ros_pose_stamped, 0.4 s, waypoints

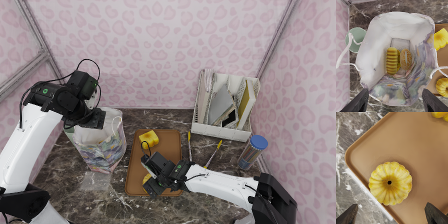R 208 -10 96, 31 34 -89, 74 -68 0, 91. L 329 234 329, 45 10 -89, -2 -99 -13, 76. Camera -91 -45 810, 71 -1 -71, 0 -100 2
right_pose: {position: {x: 0.2085, y: -0.0099, z: 0.0961}, orientation: {x: -0.890, y: -0.391, z: -0.217, w: 0.093}}
right_gripper: {position: 0.0911}
left_pose: {position: {x: 0.3293, y: 0.2339, z: 0.3293}, orientation: {x: -0.971, y: 0.024, z: -0.232, w: 0.059}}
left_gripper: {position: 0.0761}

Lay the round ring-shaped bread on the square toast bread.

right_pose: {position: {x: 0.2236, y: 0.0134, z: 0.0331}, orientation: {x: -0.889, y: -0.392, z: -0.218, w: 0.094}}
right_gripper: {position: 0.0924}
left_pose: {position: {x: 0.3293, y: 0.2339, z: 0.3293}, orientation: {x: -0.970, y: 0.024, z: -0.233, w: 0.059}}
left_gripper: {position: 0.0772}
